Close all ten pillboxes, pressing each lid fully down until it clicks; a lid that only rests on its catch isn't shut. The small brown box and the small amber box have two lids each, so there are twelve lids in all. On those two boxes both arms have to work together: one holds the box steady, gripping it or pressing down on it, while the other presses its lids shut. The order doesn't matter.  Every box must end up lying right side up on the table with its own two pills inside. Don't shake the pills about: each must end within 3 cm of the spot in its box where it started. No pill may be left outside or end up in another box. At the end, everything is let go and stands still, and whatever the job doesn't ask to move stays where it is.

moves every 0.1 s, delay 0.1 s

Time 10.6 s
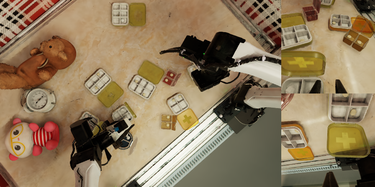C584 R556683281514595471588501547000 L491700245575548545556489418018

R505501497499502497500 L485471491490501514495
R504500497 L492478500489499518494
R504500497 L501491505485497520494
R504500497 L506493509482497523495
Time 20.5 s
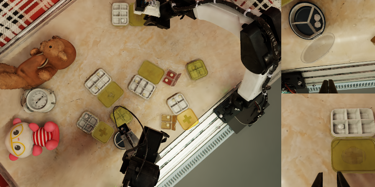C584 R505697344437578501500498600022 L498687221500600501583499555000

hold
hold
hold
L505512503502500499500
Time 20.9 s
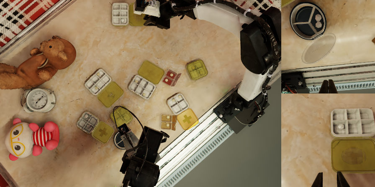C584 R505697343437578501500498600022 L498688221499600501583500555000

L510524506505500498500
L507531504503502499500
L503530504502503499500
L492516508501503499500
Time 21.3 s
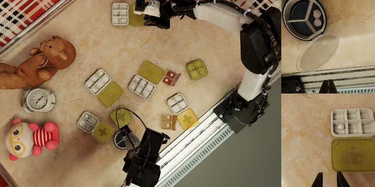C584 R505697343437578501500498600022 L498695220499600500584501555000

L483505509499504500500
L475494517500504500500
L470489523501505500500
L477489521501506499500
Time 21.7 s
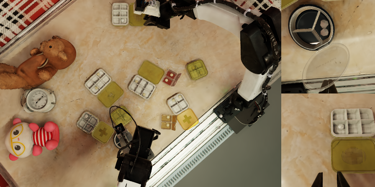C584 R505696344437578501500498600022 L493696222499600501583500555000

L477498522502506499500
L476508521501506500500
L473514524501504500500
L474515526503503500500
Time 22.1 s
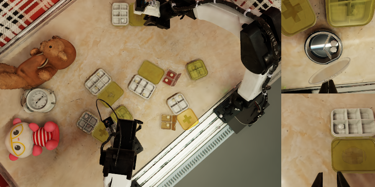C584 R505697343438578501500499600022 L484696227499600501584500555000

L478518525504503499500
L482520524505503499500
L487524519503502499500
L491527513
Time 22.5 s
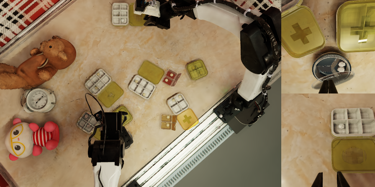C584 R505697343438578501500499600022 L476701232499600502583499556000

L495524508501502499500
L497521505500501499500
L499518497497501499500
L500516491494501499500
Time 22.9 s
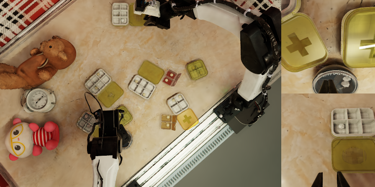C584 R505697343438578501500499600022 L475707233500600502583499556000

L501490496497501499500
L502467502500501499500
L502468503
L502475505
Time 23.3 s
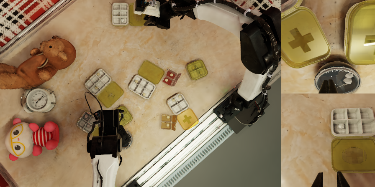C584 R505697343438578501500499600022 L475704232500600500583501556000

L502491499
L502498497
L502499501
L502499502
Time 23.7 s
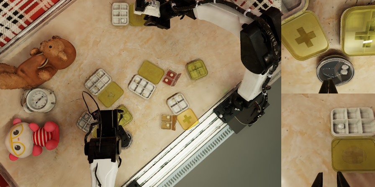C584 R505697343438578501500499600022 L475700232499600500583500556000

L502499503
L501499504
L501499504
L501499503
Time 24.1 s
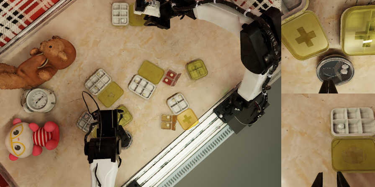C584 R505697343438578501500499600022 L475700233499600500583500556000

L502501501
L502501500
hold
hold
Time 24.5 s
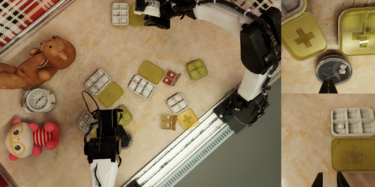C584 R505697343438578501500499600022 L475699233500600501583499555000

hold
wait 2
L487500497503497504509
L477500494506494506509
L476500494507493507508
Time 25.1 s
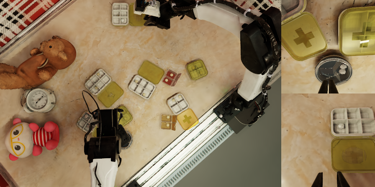C584 R505697343438578501500499600022 L474700233500600501583499556004

L475499492509489510509
L478498494511486513508
L482499495509487511500
L483498497511484512509
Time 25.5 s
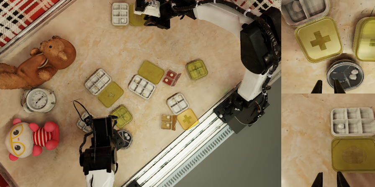C584 R505697343438578501500499600022 L469700230493599507578501563015

L483499498512483513509
L484499496514481514505
L484497497515480515500
L486497500512484512500
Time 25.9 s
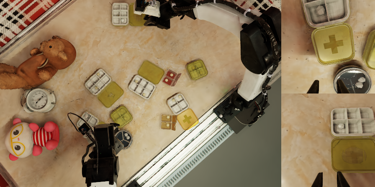C584 R505697343438578501500499600022 L465699227482597514568502573024

L486497501512484512500
L486498499512483512500
L489500496511487511500
L490500494509490509500
